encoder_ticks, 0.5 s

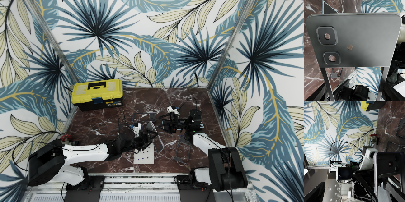R joints 5 76 29 45 -80 86, 254 -111 231, 6 100 0, 1 0 -100, 93. L joints -61 84 35 28 4 -86, 199 -73 155, 39 -85 -35, 11 -34 93, 82. Camera -110 -61 878, 62 -1 -78, -1 -100 0
2109,2917,2380,2557,1136,3030,93,1355,2999,2451,2365,2090,1073,82

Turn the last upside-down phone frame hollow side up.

2140,2923,2374,2575,1183,3046,93,1366,3012,2417,2649,2115,1023,72
